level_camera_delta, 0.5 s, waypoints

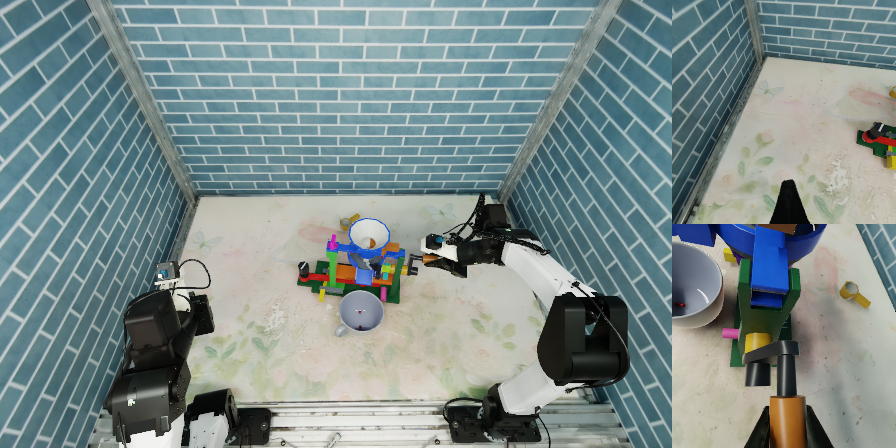R 252 738 488, -67 69 28, 14 -26 96, 22. L -285 607 310, -19 51 84, 98 0 22, 0. Camera 903, 1 77 64, 100 -1 0

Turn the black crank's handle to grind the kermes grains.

R505530530495499502498 L500501501500501500500
